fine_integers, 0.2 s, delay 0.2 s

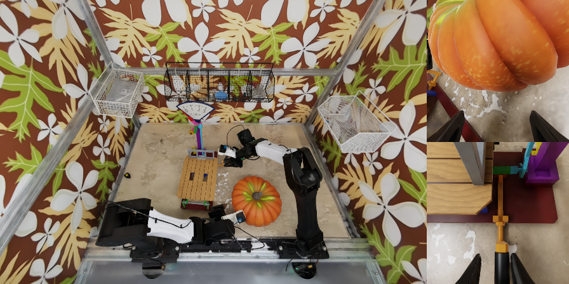R 399 -5 58, 5 64 -76, 100 -8 -1, 33. L 129 1 66, 63 -48 -61, -78 -39 -49, 74. Camera -118 66 881, 63 0 -78, 0 -100 0
39936,-549,5770,-18998,-17401,-6878,3346,12933,132,6619,-22231,17292,-13756,7413

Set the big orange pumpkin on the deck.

40355,-809,5895,-19129,-17233,-7124,3474,12932,124,6628,-22219,17305,-13770,7506
